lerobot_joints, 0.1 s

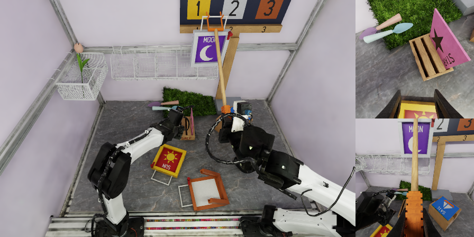R joints 61 61 68 -16 51 9, 271 -109 414, 98 14 -11, 14 -99 -5, 21. L joints -38 102 75 -21 -15 -5, 423 72 138, 66 -15 -74, -34 -93 -12, 48. Camera -117 64 877, 63 -1 -77, -1 -100 0
{"right_j1.pos": 60.8, "right_j2.pos": 60.7, "right_j3.pos": 68.1, "right_j4.pos": -15.9, "right_j5.pos": 50.6, "right_j6.pos": 9.3, "right_grip.pos": 23, "left_j1.pos": -38.2, "left_j2.pos": 102.0, "left_j3.pos": 75.0, "left_j4.pos": -20.7, "left_j5.pos": -14.5, "left_j6.pos": -5.4, "left_grip.pos": 53}

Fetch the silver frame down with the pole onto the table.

{"right_j1.pos": 66.7, "right_j2.pos": 64.5, "right_j3.pos": 67.9, "right_j4.pos": -22.1, "right_j5.pos": 57.6, "right_j6.pos": 16.2, "right_grip.pos": 0, "left_j1.pos": -37.9, "left_j2.pos": 97.8, "left_j3.pos": 73.3, "left_j4.pos": -14.3, "left_j5.pos": -17.4, "left_j6.pos": 5.1, "left_grip.pos": 54}
